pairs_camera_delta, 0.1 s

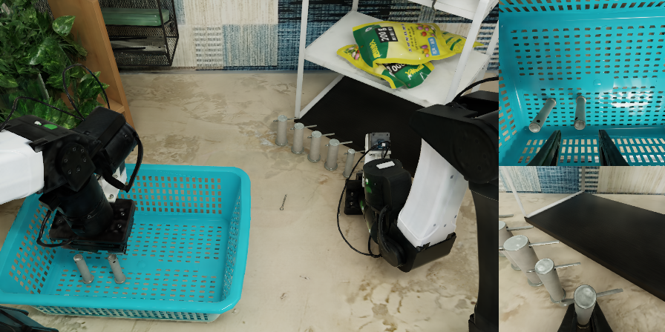R 216 19 934, 2 -42 91, 100 0 -2, 13. L -208 119 746, 2 56 83, 100 6 -7, 40. Camera 713, -2 -69 -72

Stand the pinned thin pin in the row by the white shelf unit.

R: position x=+0 y=+0 z=-1 rotation rx=-0.4 ry=+0.1 rz=+0.0 grip=+25 | L: position x=-1 y=+5 z=+3
